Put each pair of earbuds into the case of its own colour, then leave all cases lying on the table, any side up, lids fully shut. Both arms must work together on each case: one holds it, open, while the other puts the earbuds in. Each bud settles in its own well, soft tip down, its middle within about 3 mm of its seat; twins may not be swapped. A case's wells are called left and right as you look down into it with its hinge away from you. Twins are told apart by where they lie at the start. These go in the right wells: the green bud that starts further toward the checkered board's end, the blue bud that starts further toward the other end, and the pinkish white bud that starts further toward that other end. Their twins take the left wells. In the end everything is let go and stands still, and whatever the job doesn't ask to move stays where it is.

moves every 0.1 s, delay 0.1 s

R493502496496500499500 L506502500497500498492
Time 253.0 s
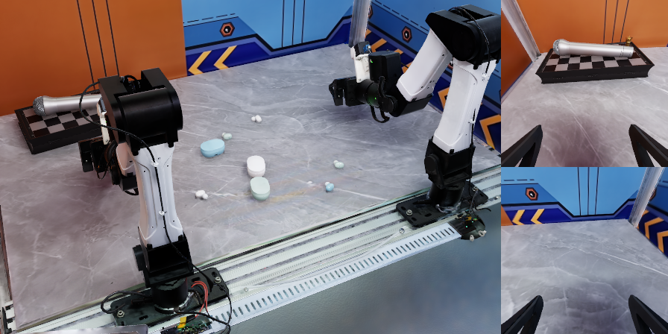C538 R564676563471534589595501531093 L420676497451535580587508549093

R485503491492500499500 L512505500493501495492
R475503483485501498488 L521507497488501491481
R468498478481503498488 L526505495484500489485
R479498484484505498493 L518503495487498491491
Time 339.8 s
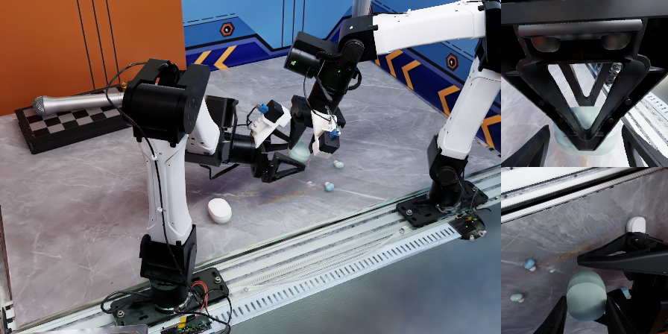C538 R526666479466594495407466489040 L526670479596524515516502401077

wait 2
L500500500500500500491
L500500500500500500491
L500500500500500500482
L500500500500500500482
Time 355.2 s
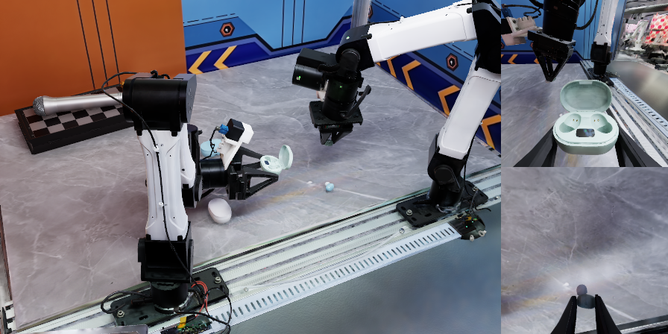C538 R542672498492598520599505515019 L514672469598507520520495402058

R485469474471495504500 L524512493502506502490
R485470474471496505500 L524513493503506502490
R484469473471496505500 L523512493503506501490
R484470471471495506500 L523510495503506501490
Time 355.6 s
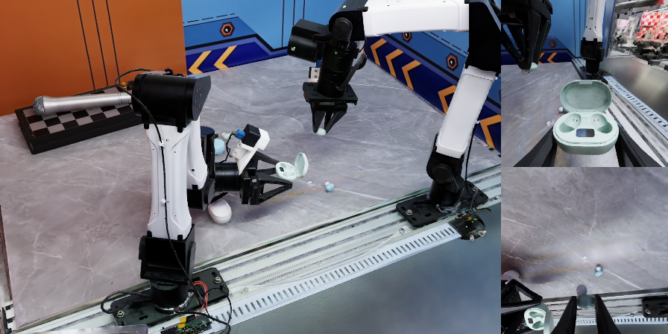C538 R537663494487599494598514514019 L521675467599509512513497401058

R485471469471495506500 L523507496503505500490
R487477466470495506500 L521499500503505499490
R489481464471495505500 L519495503503504498490
R492487471478496504500 L513496503501502498490
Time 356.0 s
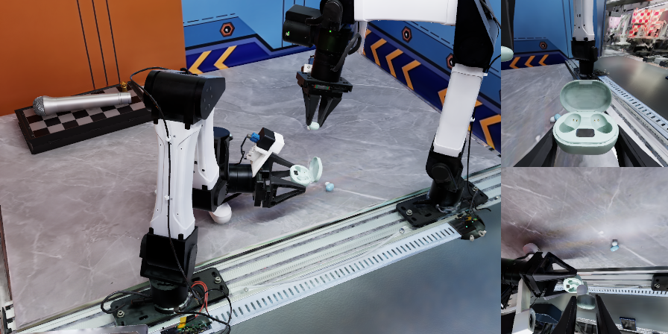C538 R533656486483593468597522513019 L528675467599507507507502400058

R492490473481496504500 L511494503500502498490
R493492476483497504500 L509495503498502498490
R492493477484497504500 L509493504499502498490
R493495479486497503500 L508493503
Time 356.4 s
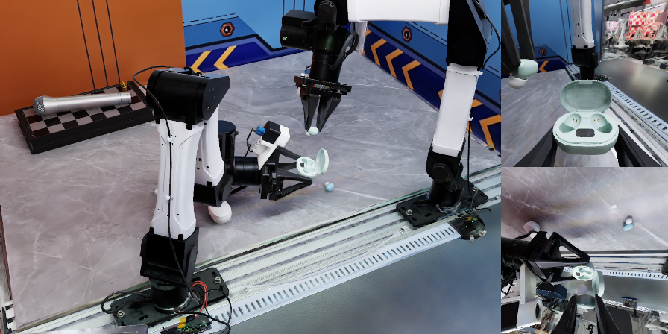C538 R531655480482587454596526512019 L530671469600505506506504400058

R495496482489497503500 L506496501
R497499485490498502500 L505496500498501499490
R500502486491498501500 L505495501
R501505487491498501500 L505493500499501499490
